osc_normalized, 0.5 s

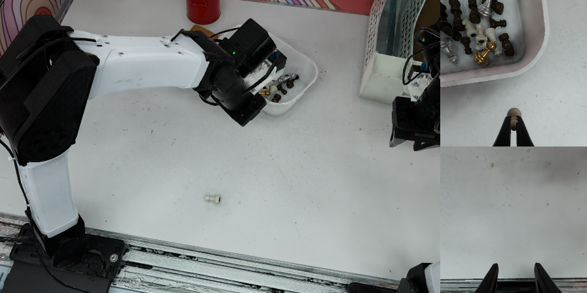R 271 -271 127, -1 -1 -100, -1 -100 1, 39. L 327 22 79, 31 -27 -91, -66 -75 0, 8. Camera -121 3 717, 48 8 -87, 17 -98 1

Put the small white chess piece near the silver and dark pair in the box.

[0.000, 0.000, 0.000, 0.000, 0.000, 0.000, 0.12, -0.003, 0.000, -0.001, 0.000, 0.000, 0.000, 1.00]
